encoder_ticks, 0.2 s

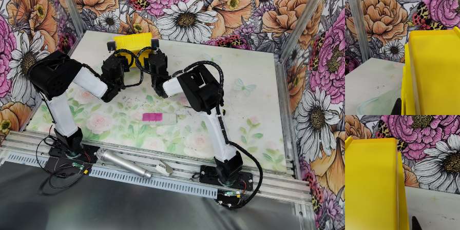R joints 46 128 77 49 27 3, 475 77 158, 95 32 -3, 32 -95 -2, 13. L joints -26 99 33 64 -44 -2, 419 233 164, 95 31 -3, 31 -95 1, 11. Camera -314 -138 852, 55 8 -83, 18 -98 2
2570,3510,2919,2607,2357,2081,13,1755,3180,2419,2781,1552,2027,11

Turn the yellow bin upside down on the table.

2569,3501,2904,2610,2357,2052,37,1755,3169,2406,2779,1563,2048,37
